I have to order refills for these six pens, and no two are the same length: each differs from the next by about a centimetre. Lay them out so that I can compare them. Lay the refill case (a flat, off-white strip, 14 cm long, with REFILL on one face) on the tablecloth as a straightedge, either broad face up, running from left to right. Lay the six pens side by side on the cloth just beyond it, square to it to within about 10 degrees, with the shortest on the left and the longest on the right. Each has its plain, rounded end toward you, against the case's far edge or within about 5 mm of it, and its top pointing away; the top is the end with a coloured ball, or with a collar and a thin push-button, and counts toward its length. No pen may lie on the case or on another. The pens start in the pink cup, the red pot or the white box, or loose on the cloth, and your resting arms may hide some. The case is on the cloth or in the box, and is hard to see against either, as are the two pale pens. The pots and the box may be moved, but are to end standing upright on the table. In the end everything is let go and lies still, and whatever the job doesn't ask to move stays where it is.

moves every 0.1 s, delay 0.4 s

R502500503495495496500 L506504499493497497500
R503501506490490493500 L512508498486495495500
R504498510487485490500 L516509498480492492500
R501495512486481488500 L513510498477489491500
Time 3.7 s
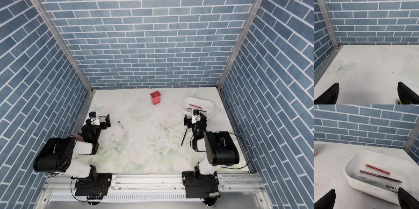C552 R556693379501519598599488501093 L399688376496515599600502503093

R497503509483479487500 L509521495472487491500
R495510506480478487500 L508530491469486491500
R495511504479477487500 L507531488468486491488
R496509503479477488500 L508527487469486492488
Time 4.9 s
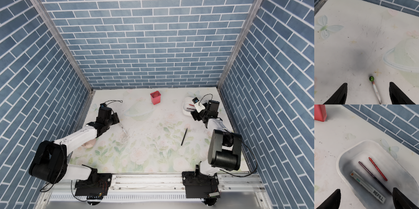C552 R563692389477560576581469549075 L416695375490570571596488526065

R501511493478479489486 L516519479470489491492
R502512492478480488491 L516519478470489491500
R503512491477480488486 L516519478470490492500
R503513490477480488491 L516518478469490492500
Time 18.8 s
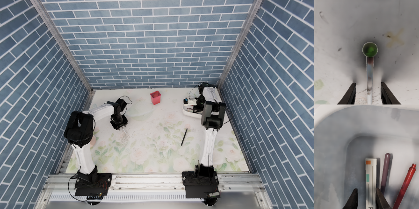C552 R566714398478598500515503599025 L429718366500600499581501558040

R500506501
R500507500
R500508499
R500506499
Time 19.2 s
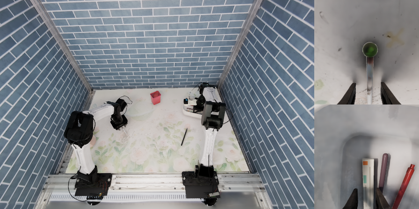C552 R566715400478597502516502599025 L429718366500600499581501558040

R500505499
R501503500
R500502500
R500502500
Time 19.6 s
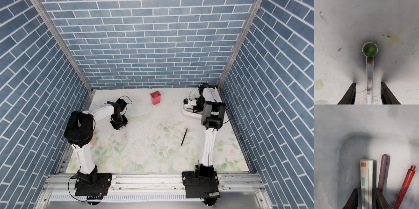C552 R566717400477597502515502599025 L429718366500600499581501558040

R501502500
R501502500
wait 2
R500502500
R500503500
R500502500500500499485
R500501500500500499485
R500501499499500499491
R500501499499500499495
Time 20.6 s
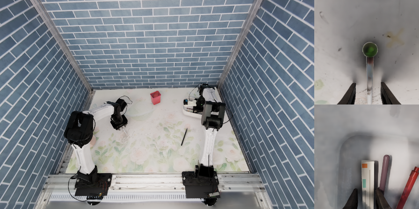C552 R566718400477597502515502599025 L429718366500600499581501558040

R500501499499500499495
R500501499499500499495
R500494499499500499505
R501486499
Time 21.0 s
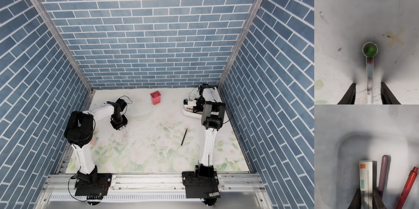C552 R566718400477597503516501599016 L429718366500600499581501558040

R501475499500500499500
R501464499502500499500
R501456499504500499500
R501451498505500499500
R496435495507500499500
R492419494510499498500
R493426494510499498500
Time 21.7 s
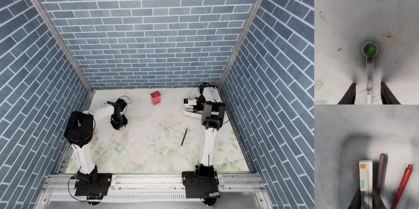C552 R567715400477597502516502599016 L429718366500600499581501558040

R484440486509499499500
R473459476505499499500
R465472468503498499500
R462476471504499499500
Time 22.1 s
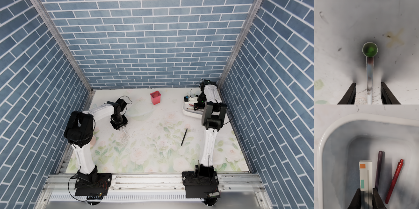C552 R566705399478597504516500599016 L429718366500600499581501558040

R464478475506499499500
R467479477507501499500
R478479487507501499500
R478481487507501499500
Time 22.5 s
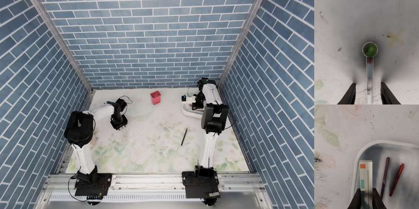C552 R560698393478597504513499599016 L429718366500600499581501558040

R475482485507501500500
R469484475505501500500
R475481483506501500500
R475480485507501500500
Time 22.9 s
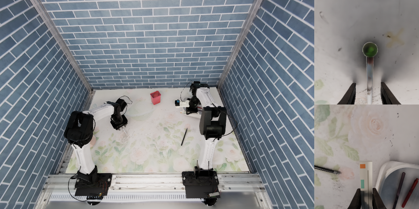C552 R548697383478598501510501600016 L429718366500600499581501558040

R474483484507502500500
R470486477505501500500
R475484483506501500500
R475483484506501501500
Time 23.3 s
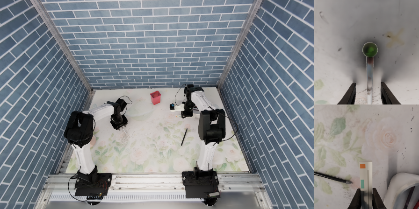C552 R540698376478598500508502600016 L429718366500600499581501558040

R475485482506502501500
R470486477505502501500
R475485483505501501500
R475485484505502501500
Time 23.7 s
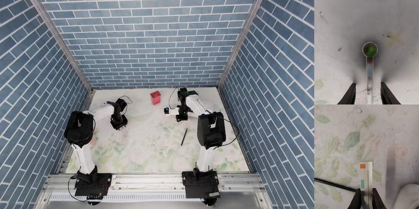C552 R530698368479598500506502600016 L429718366500600499581501558040

R475486482505502501500
R470488476505502501500
R475486482505501502500
R475485483505502502500
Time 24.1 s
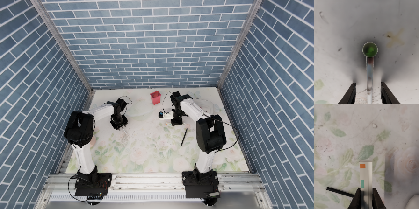C552 R521699361480598499504502600016 L429718366500600499581501558040

R474486483505503503500
R470488478505502502500
R475487482505502503500
R475486484505502503500
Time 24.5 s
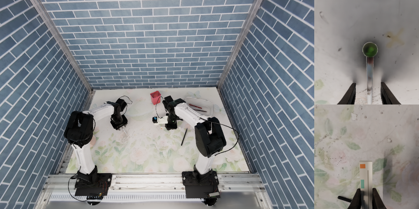C552 R513699354481598497502503600016 L429718366500600499581501558040

R474487483505503503500
R468487478505502503500
R474487482505502504500
R475487484504503504500
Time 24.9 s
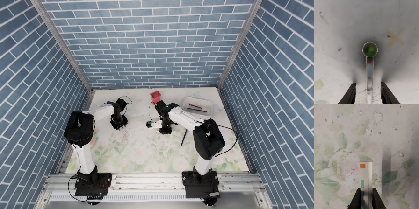C552 R504700346482598496501504600016 L429718366500600499581501558040

R473487483504503504500
R467487479504502504500
R472487483504501504500
R472490485504502504500
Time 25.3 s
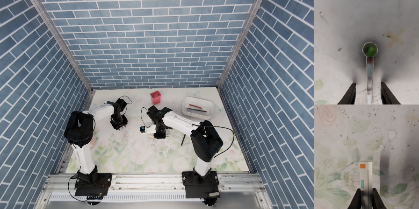C552 R496701339483598496498504600016 L429718366500600499581501558040

R469493486504503504500
R463495482503503504500
R468493487503502505500
R473501493503503505500
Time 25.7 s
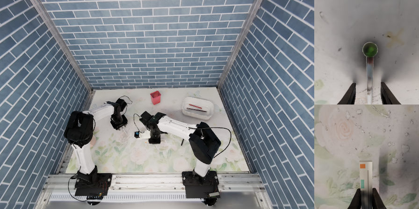C552 R488701331483598496497504600016 L429718366500600499581501558040

R478509498504503505500
R482508500504502505500
R488514500503501504500
R491513503503501504500
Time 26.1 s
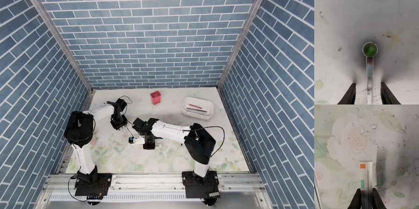C552 R480704324484599495496504600016 L429718366500600499581501558040

R492512505503501505500
R492511505503501504500
R492508505503501505500
R491505505503501505500
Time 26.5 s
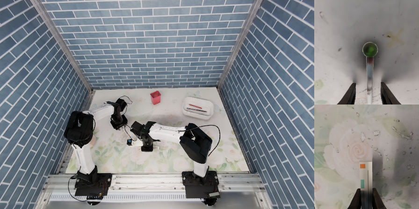C552 R478709323483598496498504600016 L429718366500600499581501558040

R492503505503501505500
R492500504503501504500
R493500504503501504500
R493501504503501504500
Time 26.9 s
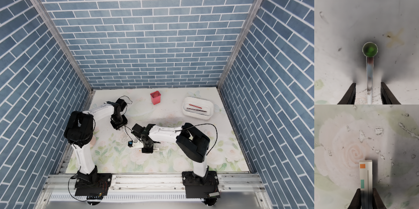C552 R478715323483598496498504600016 L429718366500600499581501558040

R494500504502501503500
R494500503502501503500
R494501503502501503500
R494501503502501503500
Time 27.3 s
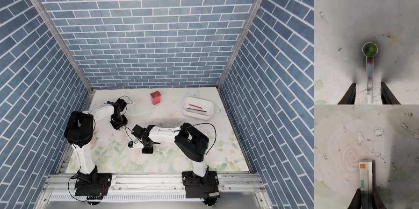C552 R477718323482598497498503600016 L429718366500600499581501558040

R494501503502501503500
R494500503502501503500
R494500503502501503500
R494500503502501503500
R495500503502501503500
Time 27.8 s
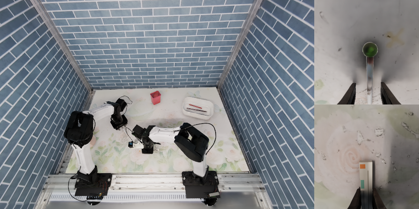C552 R477718323482598497498503600016 L429718366500600499581501558040

R495500503502501503500
R494499503502501503500
R495499503502501502500
R495499503502501502500
R495498503502501502500 L500501500
R495497503502501502500 L500502500
R495497503502501502518 L500502500500500500465
R495497503502501502518 L500502500500500500465
R495497503502500502512 L500502500500500500484
R497497503 L500502500
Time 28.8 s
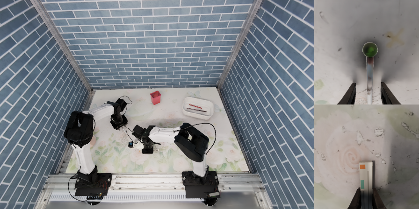C552 R477718323481598497498503600016 L429718366500600499581501558040

R498497502 L501502500
R499497501 L500502500
R500487500 L500502500
R500477499 L500502500
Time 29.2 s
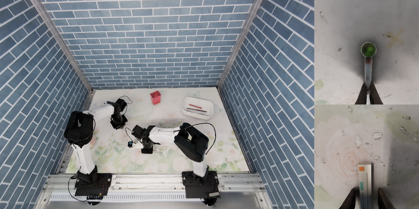C552 R476718324480598497499502600032 L429718366500600499581501558007

R501468500499508500500 L500502500
R500461501499516500500
R508463504498523500500 L500495500
R516467505498527500500 L500488500
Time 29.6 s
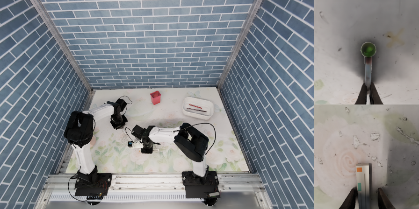C552 R476718324481598499499501600032 L429718366500600499581501558007

R526475508497529499500 L503476499501503500500
R532481510497530499500 L505465498501507500500
R538487512497530498500 L517462495501510500500
R540491511497530498500 L527464492502513500500
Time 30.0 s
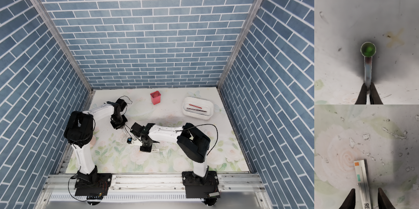C552 R476713325482598500510502600032 L429718366500600499581501558007

R539491511497529498500 L536475485500515500500
R538491512497529499500 L538483480499515500500
R538491512498529499500 L537486482499513500500
R538492512498529499500 L537486485500512500500
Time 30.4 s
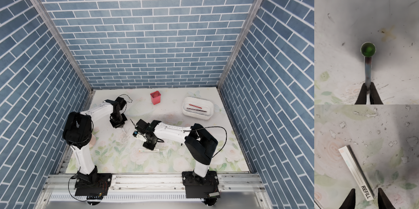C552 R484708328483599502540505592032 L431712366500600500583500555007

R538492511498528498500 L538485486501512499500
R538492511498528498500 L539486486501511499500
R539492511498528498505 L538489485500510500500
R539493510497528498505 L538490484500510500500
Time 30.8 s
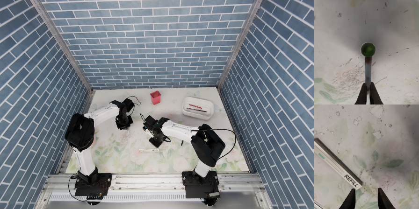C552 R495708332486599503565506576032 L443710360499600499591501542007

R539493510497528498500 L538492484499510500500
R539494510497528498500 L537496483498510501500
R539494509498528498500 L537499483498509502500
R539493508498527498500 L537499483498509502500
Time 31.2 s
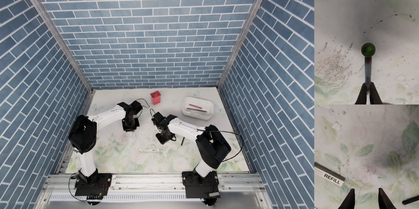C552 R506708337490599504584506554035 L455708355500600501596499529007

R538493508498527498500 L536500482498509502500
R538493508498527497500 L536500483498510502500
R538494508497527497500 L530509485498510502500
R537495508497527497500 L524517487498510502500
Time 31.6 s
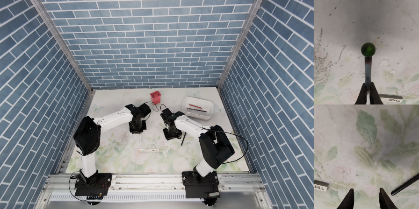C552 R518708341493600504596506527037 L467706350501600501599498517007

R536496508497527497500 L513524492498506502500
R534498509497527497500 L508526498499504501500
R526506508497526497500 L505522499
R519511506498523497500 L504518499
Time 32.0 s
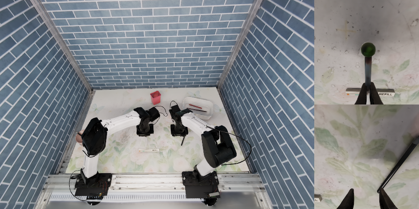C552 R529708345495600503600505498037 L478708345501600501600499506007

R511510504499518498500 L504512500
R507511502500512498500 L504509499
R505511501500507499500 L503508498
R505511500500504499500 L502508497
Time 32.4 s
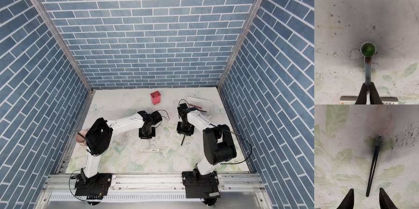C552 R539710348498600500596502471037 L479714344500600500600500503007

R504510500 L501508497
R504506500 L501507497
R504506500 L501506497
R504506500 L501506497
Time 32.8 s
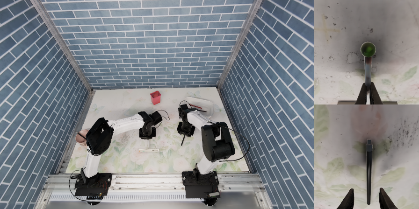C552 R540713348499600499592501461037 L480715344501600501600499503007

R504507499 L501506497
R504506498 L501505497
R504503498 L502501498
R504501499 L502498499
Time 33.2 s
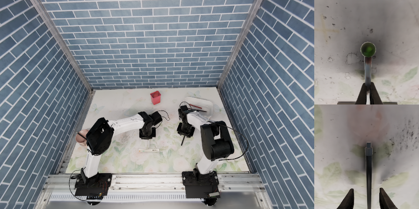C552 R540716349499600500592501460037 L480716344501600501600499503007

R504500499 L501498500
R504500498 L501498501
R504500498 L501498501
R503500498 L501498500
